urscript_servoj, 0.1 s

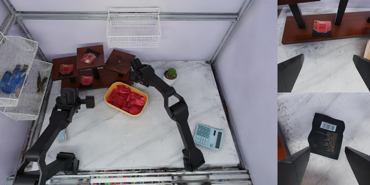R joints 29 137 116 -50 20 43, 495 -92 44, 43 -14 -89, -29 -96 1, 59. L joints -7 67 38 -13 -5 -4, 338 279 127, 74 0 -67, -1 -100 0, 82. Camera -101 -14 967, 48 -3 -87, -3 -100 2
servoj([0.5111, 2.3876, 2.0192, -0.8750, 0.3413, 0.7495]) # right
rq_move(82) # right
servoj([-0.1200, 1.1707, 0.6652, -0.2273, -0.0825, -0.0729]) # left
rq_move(11) # left

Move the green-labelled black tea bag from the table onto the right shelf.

rq_move(72) # right
rq_move(6) # left
